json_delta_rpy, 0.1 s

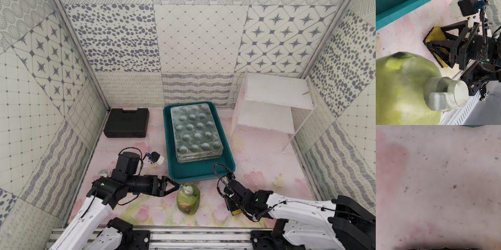R 170 -147 18, 46 15 -88, 32 -95 1, 54. L 146 121 206, 16 -83 -53, -35 -55 76, 93. Camera -119 55 884, 64 0 -77, 0 -100 0

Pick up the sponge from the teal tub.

{"right": {"position": {"x": -1.1, "y": -0.6, "z": 5.6}, "rotation": {"roll": 0.1, "pitch": -0.1, "yaw": -0.2}, "grip": 0.56}}
